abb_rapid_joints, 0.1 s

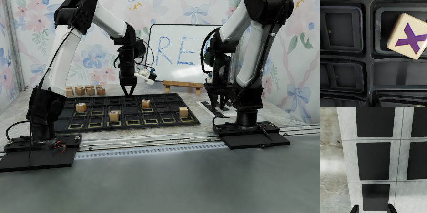R joints 8 74 35 -48 0 4, 186 -280 32, 4 1 -100, 5 -100 0, 31. L joints -38 120 93 -58 -3 51, 332 49 53, 9 -2 -100, -100 -1 -9, 5. Camera -756 90 373, 93 -15 -32, -16 -99 0
T_ROB_R: MoveAbsJ [7.5,73.5,35.2,-48.4,-0.1,4.1], vmax, fine, tool0;
T_ROB_R: g_MoveTo 30.6;
T_ROB_L: MoveAbsJ [-37.8,119.8,92.9,-57.5,-3.1,50.8], vmax, fine, tool0;
T_ROB_L: g_MoveTo 4.9;

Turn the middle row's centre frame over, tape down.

T_ROB_R: MoveAbsJ [7.5,74.5,34.7,-47.2,0.0,4.5], vmax, fine, tool0;
T_ROB_R: g_MoveTo 31.7;
T_ROB_L: MoveAbsJ [-38.0,122.4,91.7,-55.4,-4.1,50.7], vmax, fine, tool0;
T_ROB_L: g_MoveTo 0.0;
